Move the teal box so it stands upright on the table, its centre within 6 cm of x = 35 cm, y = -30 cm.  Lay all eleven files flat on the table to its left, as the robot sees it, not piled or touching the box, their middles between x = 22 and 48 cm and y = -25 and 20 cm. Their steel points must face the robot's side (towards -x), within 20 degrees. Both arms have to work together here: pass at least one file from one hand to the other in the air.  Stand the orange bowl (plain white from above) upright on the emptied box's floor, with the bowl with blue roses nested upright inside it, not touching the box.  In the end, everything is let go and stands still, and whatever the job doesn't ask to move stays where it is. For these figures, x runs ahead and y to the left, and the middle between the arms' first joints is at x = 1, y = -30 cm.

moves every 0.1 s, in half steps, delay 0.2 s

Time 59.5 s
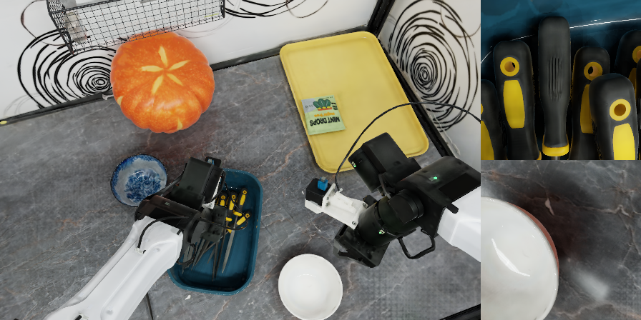C565 R543661283471595489557527578025 L480685303510595531596499473000

L491430475494498503500
L493392476494498503500
L499364481
L504344493
L500378491505498498500
L495420484
L490454481
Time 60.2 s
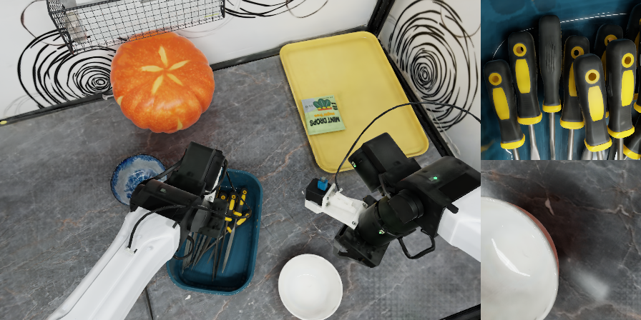C565 R543661283471595489557527578025 L480672301508596527596499472000

L493462487
L497460494
L497460496505496498500
L500460500508498498500
L500462504508498498500
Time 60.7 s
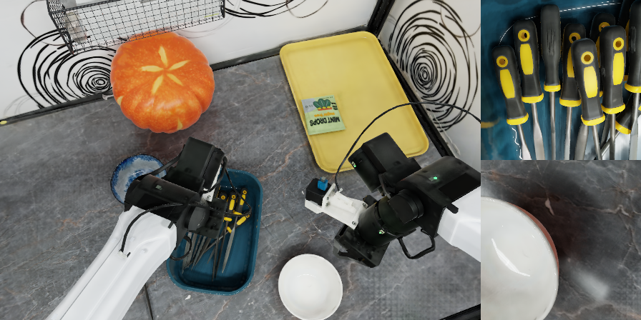C565 R543661283471595489557527578025 L480669299507597524596500472000

L500474504507498499500
L498492504
L497506501
L498508499
L498508499
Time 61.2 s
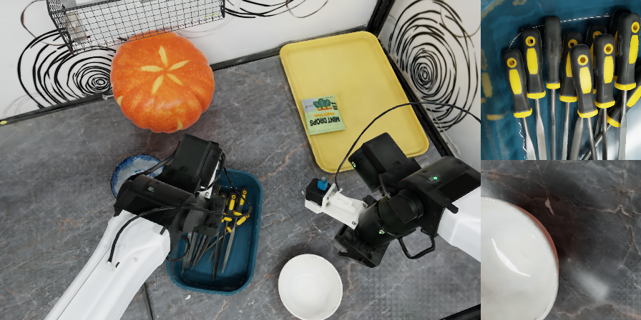C565 R543661283471595489557527578025 L480663299508596528596499474000

L500508500
L500508500
L500508500
L500508500
L500508500
L500508500
L496530495498502499514
L491550491498502499509
L490566490498502499505
L494556499
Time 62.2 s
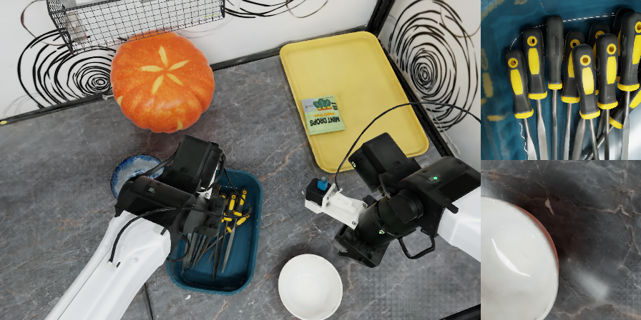C565 R543661283471595489557527578025 L479665299507596527597500474006

L499534511506502497500
L501526519507502495500
L501526519506502497500
L500532516
L499530511
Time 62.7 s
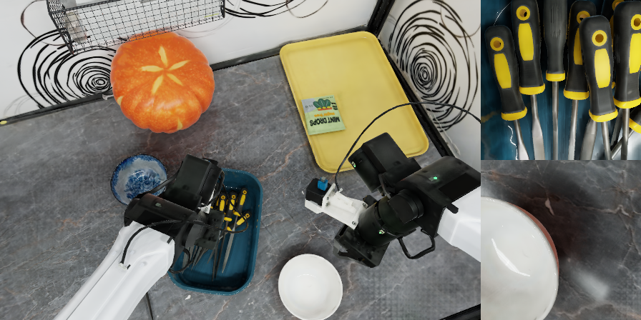C565 R543661283471595489557527578025 L478675297507596527597500474007

L497532510
L495530509
L495532509
L494534506
L494536506
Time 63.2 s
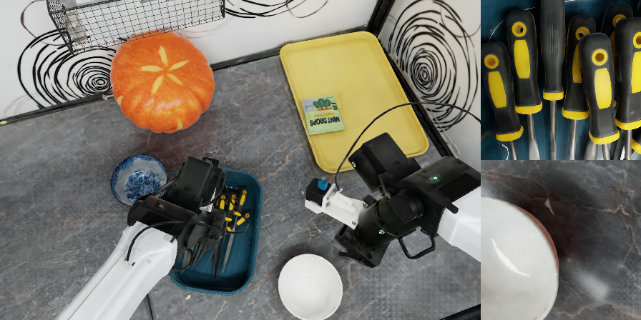C565 R543661283471595489557527578025 L479677299508595529597500474007

L493530505
L493524505
L494520503
L493518501
L493518501
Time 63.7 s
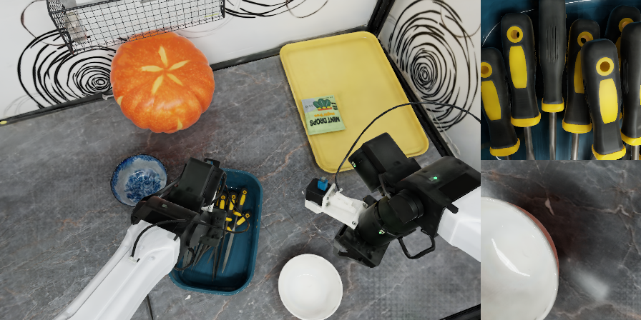C565 R543661283471595489557527578025 L479680299508595529597500474007

L493518501
L494516499
L498510499
L501504498
hold
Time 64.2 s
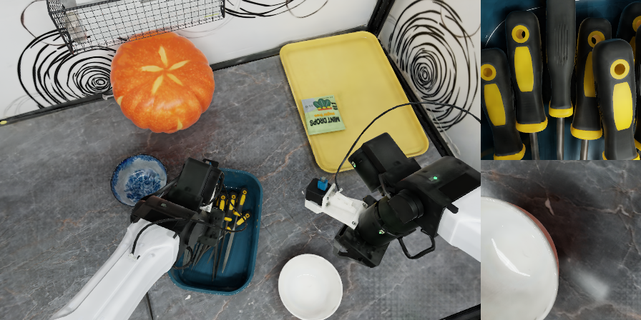C565 R543661283471595489557527578025 L478682300507596528597500474007

hold
L502510501
L501518503
L501518503
L501518503
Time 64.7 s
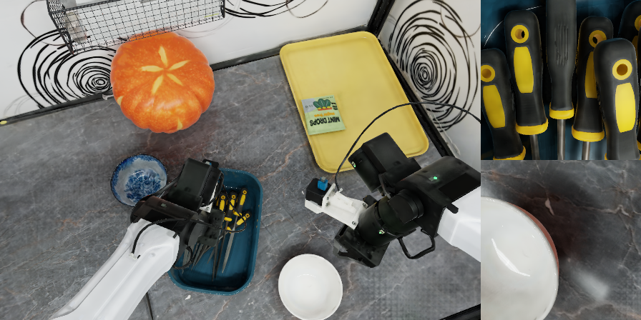C565 R543661283471595489557527578025 L478682300507596528596500473007

L503516504
L502514505
L502518505
L502520505
L502516505
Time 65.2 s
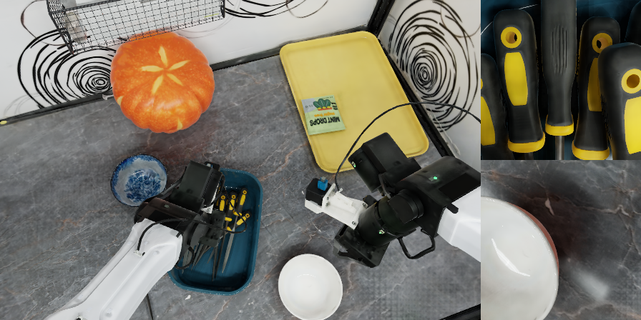C565 R543661283471595489557527578025 L478686300507596528596500473007

L500510504
L501510503
L499510502
L499512502
L499510502
L499510502
L499510502
L499510502
L500510500
L500510500
L500510500
L500510500
L500510500
L500510500
L500510500
L500510500500500500493
L500510500500500500493
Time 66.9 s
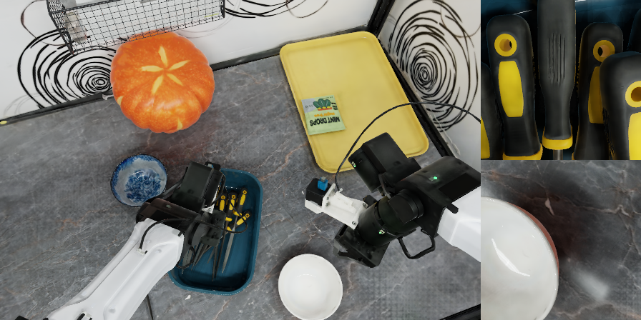C565 R543661283471595489557527578025 L479687301508596528596500473007

L498510499
L498510499
L498510499
L497502496
L498496495
L497474489
L495452484
L501414482
L504376480
L510348485
L516330493506500497498
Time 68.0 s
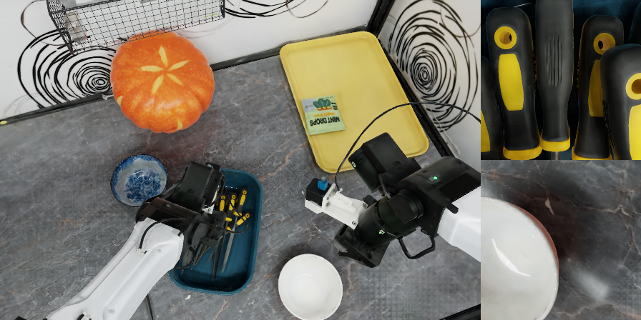C565 R543661283471595489557527578025 L478686300507596526596500473003

L510364490506500497498
L507408479
L502442471
L502452476
L504448484
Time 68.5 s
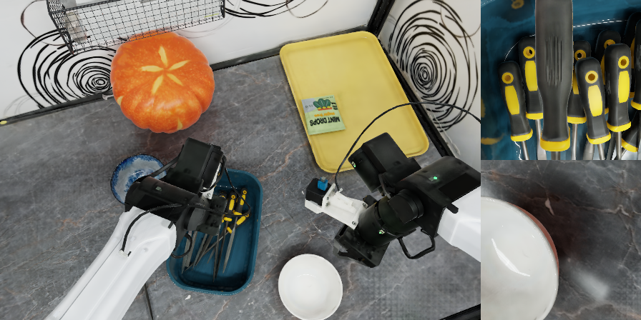C565 R543661283471595489557527578025 L479670302508596528596500473003

L505448487
L507448492505500496498
L505456498506500497498
L504472502
L501492503
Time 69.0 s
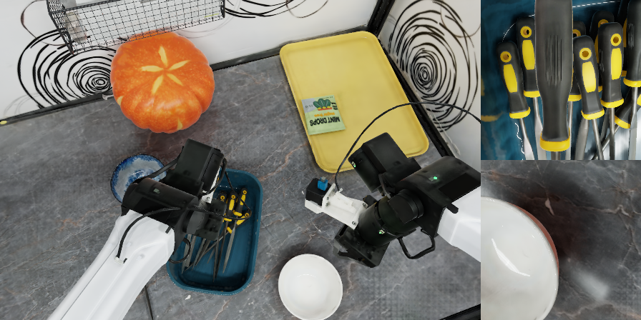C565 R543661283471595489557527578025 L479666299507596526596500472003

L500504500
L501506503
L501504503
L501504503
L501504503
L501506503
L501506503
L501506503
L501506503
L502506501
L500506500
L500506500
L480506487500492500498
L461506472500484500498
L439504453500476500498
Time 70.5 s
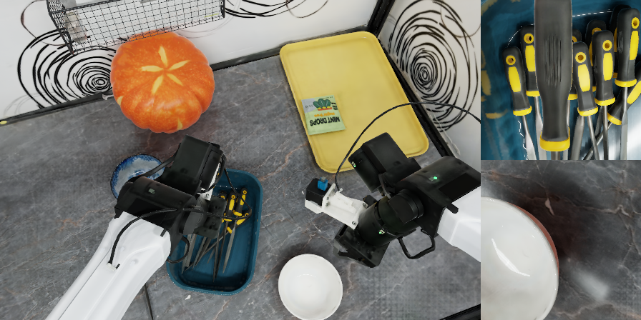C565 R543661283471595489557527578025 L480663299508596528596500473003

L426486448504470500498
L417470456510466499498
L418468459512464500498
L418482457511464501498
L419492453508464502498
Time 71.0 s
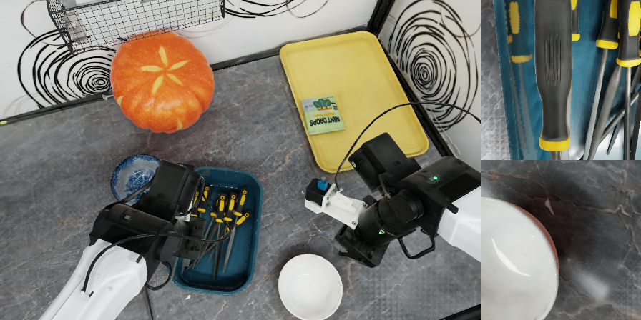C565 R543661283471595489557527578025 L470666289505597526599499485003

L419506453508464502498
L419512456508464502498
L425526458508464502498
L431536464508464502498
L436546467510464503498
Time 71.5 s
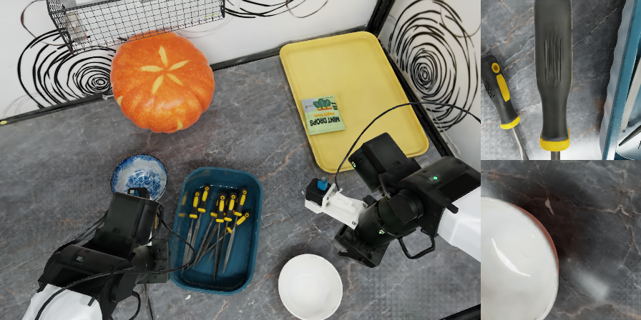C565 R543661283471595489557527578025 L456668278499596527600499506003

L442546473510466503498
L458528486510474503498
L465522497511480504498
L472520501512484502498
L472528493510486503498
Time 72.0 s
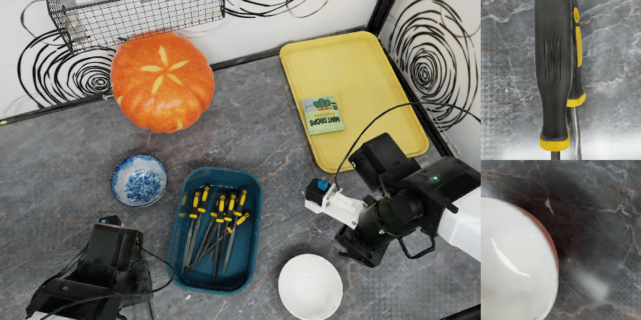C565 R543661283471595489557527578025 L447678271494596526597500524003

L474522493507488504498
L480518498507490504498
L484518500504492505498
L483522498503494504498
L483526493500494504498
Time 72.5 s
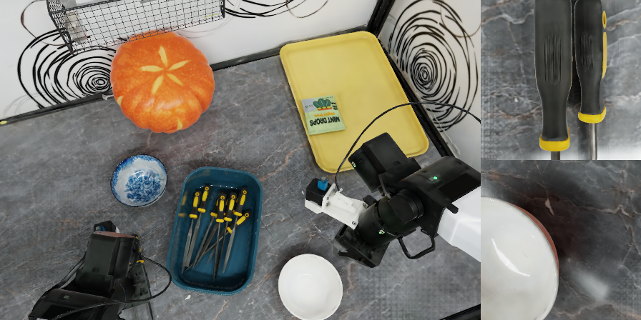C565 R543661283471595489557527578025 L445683271493595529596498528003

L482528490499494506498
L483528489499496506498
L482524490500496504498
L483518489500496504498
L484512491500496504498
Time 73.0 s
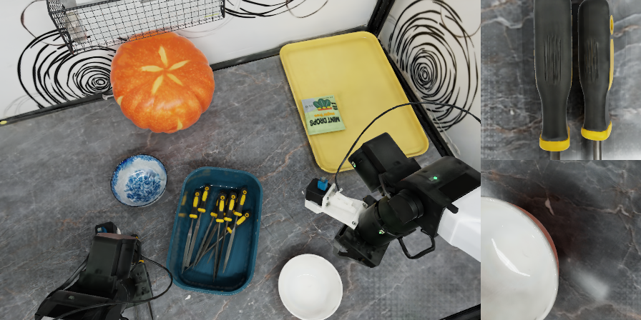C565 R543661283471595489557527578025 L445686271493595530596498529003

L485510490497496505498
L485510490497496505498
L484510487497496505498
L486508488497496505498
L489506491
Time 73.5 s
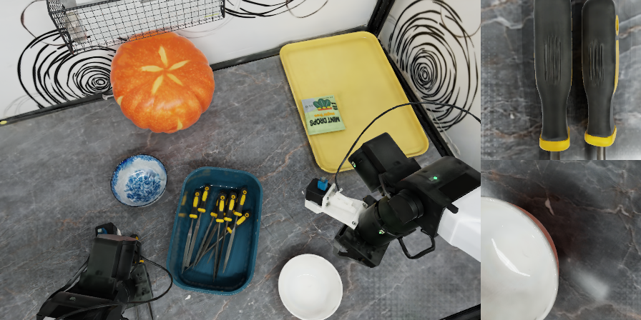C565 R543661283471595489557527578025 L444687271492595531595498530003

L495500497
L496500498
hold
hold
hold
hold
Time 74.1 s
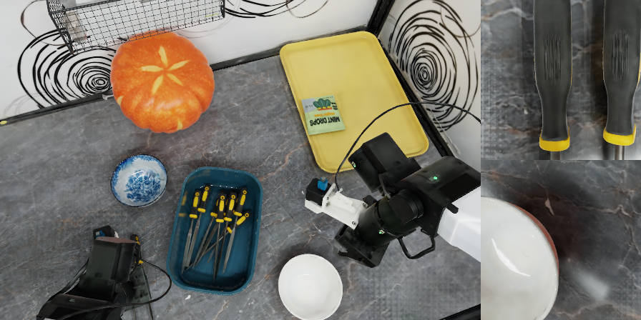C565 R543661283471595489557527578025 L443688270490595530595500531003

hold
hold
L501500498500500500514
L501498498498500499512
L504466500499502497509
